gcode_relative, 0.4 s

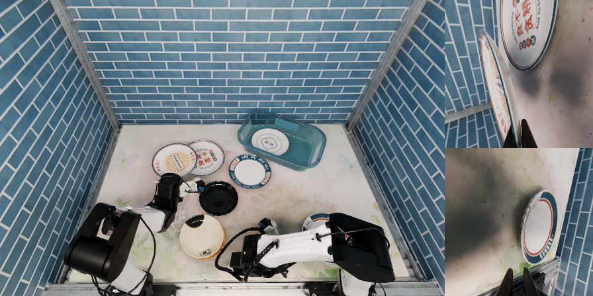R 121 -164 80, 42 -63 -65, 23 -62 75, 10. L 384 242 91, 89 7 -45, -45 -5 -89, 5. Camera -127 67 878, 64 -1 -77, -1 -100 0

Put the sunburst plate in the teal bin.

T1 G91 G1 X79.6 Y55.9 Z48.6 A30.3 B-18.7 C-4.6 S10.0
T2 G91 G1 X13.5 Y-78.9 Z13.6 A1.9 B-0.5 C-25.2 S0.0
